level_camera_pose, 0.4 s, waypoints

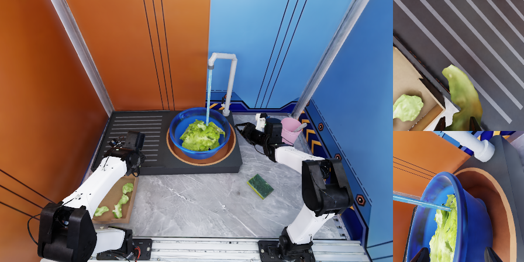R 209 691 598, -57 36 74, 58 82 4, 51. L -279 719 431, -28 85 44, 66 -17 73, 21. Camera 860, 0 76 65, 100 0 0
R552673400443536574558582504051 L430680358472585544566483573021

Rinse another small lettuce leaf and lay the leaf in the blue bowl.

R552673400443537574558582504051 L442674366485584552575475561019
